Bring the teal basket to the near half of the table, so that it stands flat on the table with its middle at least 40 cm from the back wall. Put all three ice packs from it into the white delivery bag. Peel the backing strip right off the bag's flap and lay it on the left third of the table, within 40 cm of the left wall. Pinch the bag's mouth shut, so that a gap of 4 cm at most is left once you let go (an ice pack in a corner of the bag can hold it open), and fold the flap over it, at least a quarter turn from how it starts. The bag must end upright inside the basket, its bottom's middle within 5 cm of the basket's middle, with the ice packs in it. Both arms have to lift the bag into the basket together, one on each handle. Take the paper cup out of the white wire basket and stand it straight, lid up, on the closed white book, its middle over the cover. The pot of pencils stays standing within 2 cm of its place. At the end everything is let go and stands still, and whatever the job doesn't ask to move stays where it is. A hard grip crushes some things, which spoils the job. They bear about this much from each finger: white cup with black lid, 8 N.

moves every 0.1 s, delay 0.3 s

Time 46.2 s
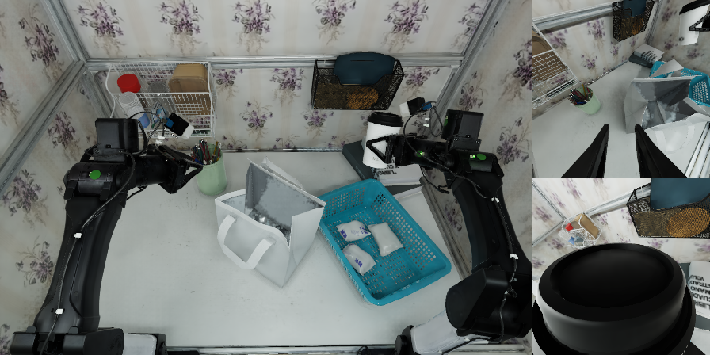C549 R567634396441539570580538546065 L460625371553556564575505434030

R528519531509510496500
R533521536510512496500
R528520528507510497500
R529520529507510497500
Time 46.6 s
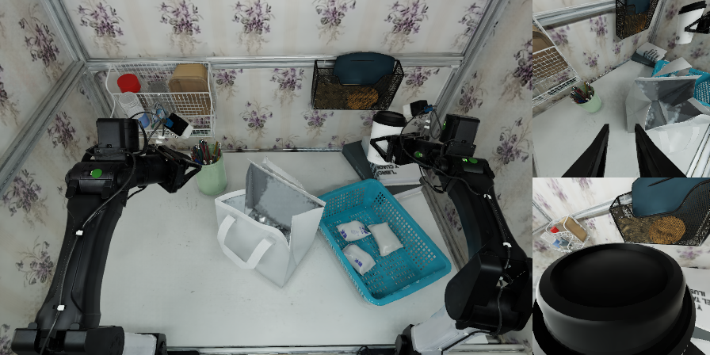C549 R573640405448536577585531543065 L459626372551557564576505435030

R529518529509511496500
R533521534510512496500
R528520526507510497500
R529521527507510497500
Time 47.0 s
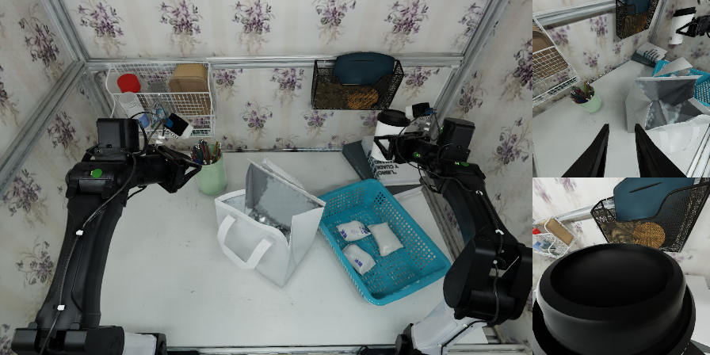C549 R580645414455531584589525539065 L459626372551557564576505435030

R530519528509511497500
R534521532510512496500
R529520524507510497500
R530522524507511498500
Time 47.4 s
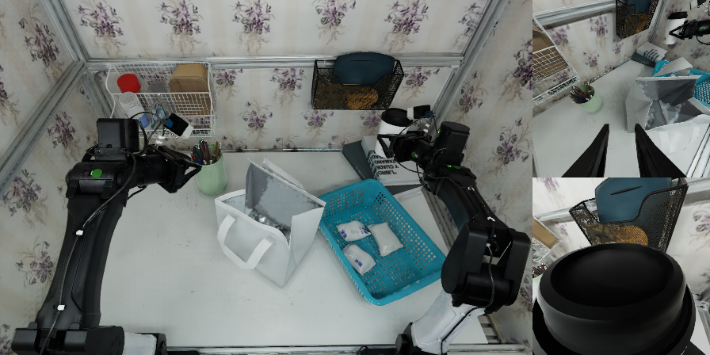C549 R586650423463526589592518534065 L459626372551557564576505435030

R531520525508511497500
R533522528510511496500
R535529529508511497500
R537527529509511497500
